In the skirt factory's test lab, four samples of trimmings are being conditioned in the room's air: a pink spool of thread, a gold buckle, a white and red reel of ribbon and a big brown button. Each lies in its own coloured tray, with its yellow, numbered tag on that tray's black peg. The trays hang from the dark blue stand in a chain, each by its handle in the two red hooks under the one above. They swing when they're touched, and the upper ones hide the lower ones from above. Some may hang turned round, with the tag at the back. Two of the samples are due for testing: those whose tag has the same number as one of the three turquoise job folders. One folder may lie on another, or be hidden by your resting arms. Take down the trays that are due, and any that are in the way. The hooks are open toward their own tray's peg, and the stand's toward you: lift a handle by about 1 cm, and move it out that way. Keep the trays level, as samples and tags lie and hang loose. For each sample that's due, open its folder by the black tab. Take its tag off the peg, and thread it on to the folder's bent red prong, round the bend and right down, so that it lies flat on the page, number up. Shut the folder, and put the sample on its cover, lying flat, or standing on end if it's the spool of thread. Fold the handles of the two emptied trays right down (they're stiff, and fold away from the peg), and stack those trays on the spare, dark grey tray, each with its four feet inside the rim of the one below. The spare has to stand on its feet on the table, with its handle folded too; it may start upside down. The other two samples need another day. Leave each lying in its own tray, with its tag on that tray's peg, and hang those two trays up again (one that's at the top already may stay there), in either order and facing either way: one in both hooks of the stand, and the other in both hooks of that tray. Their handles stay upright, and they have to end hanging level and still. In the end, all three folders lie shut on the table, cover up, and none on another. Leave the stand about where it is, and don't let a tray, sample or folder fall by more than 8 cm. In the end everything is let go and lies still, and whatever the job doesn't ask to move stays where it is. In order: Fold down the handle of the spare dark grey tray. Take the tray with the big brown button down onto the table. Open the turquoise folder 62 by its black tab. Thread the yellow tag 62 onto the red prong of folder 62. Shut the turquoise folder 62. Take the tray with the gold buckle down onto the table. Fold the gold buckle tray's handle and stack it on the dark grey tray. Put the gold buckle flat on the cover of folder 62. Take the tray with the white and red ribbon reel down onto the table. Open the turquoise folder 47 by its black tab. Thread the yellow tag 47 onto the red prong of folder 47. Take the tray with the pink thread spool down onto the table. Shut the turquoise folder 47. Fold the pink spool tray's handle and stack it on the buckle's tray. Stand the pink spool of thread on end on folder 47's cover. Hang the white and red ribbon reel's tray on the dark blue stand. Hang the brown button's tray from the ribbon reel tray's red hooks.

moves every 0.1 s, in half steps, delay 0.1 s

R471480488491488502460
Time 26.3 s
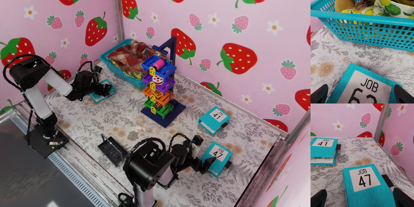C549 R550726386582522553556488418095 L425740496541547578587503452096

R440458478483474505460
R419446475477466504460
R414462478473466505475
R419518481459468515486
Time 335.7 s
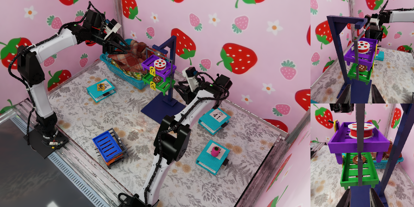C549 R519679436427519566567501574029 L466663469589520459458498409030

done
